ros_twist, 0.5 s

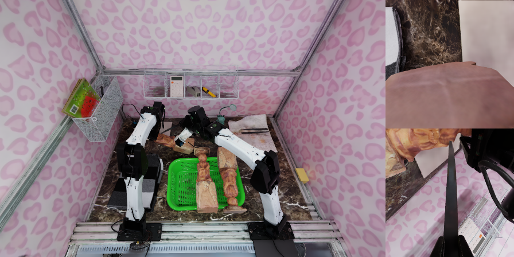R 452 107 257, 65 56 -52, 5 64 76, 15. L 467 292 142, 21 31 -93, 97 -15 17, 53. Camera -119 52 889, 65 0 -76, -1 -100 -1

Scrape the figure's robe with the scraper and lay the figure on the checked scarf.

right_twist: {linear: {x: -0.006, y: -0.084, z: -0.035}, angular: {x: -0.08, y: 0.09, z: -0.11}}
right_gripper: {position: 0.000}
left_twist: {linear: {x: 0.000, y: 0.000, z: 0.000}, angular: {x: 0.00, y: 0.00, z: 0.00}}
left_gripper: {position: 0.014}
